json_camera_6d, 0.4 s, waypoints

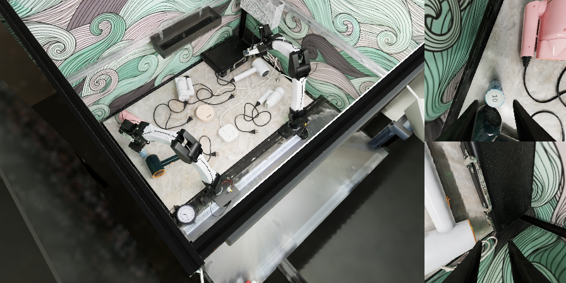R 262 -568 1712, -32 -5 95, -34 -93 -16, 42. L -389 22 1438, -31 30 90, 45 -79 41, 54. Camera 1401, 1 -45 -89
{"right": {"position": [0.262, -0.568, 1.712], "rotation": [-0.884, 0.373, -0.280, -0.339, -0.926, -0.165], "gripper": 0.042}, "left": {"position": [-0.389, 0.022, 1.438], "rotation": [-0.836, -0.538, -0.109, 0.455, -0.789, 0.412], "gripper": 0.054}}

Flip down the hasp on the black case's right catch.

{"right": {"position": [0.269, -0.576, 1.725], "rotation": [-0.817, 0.542, -0.196, -0.530, -0.840, -0.116], "gripper": 0.042}, "left": {"position": [-0.388, 0.023, 1.438], "rotation": [-0.839, -0.535, -0.102, 0.454, -0.790, 0.412], "gripper": 0.054}}
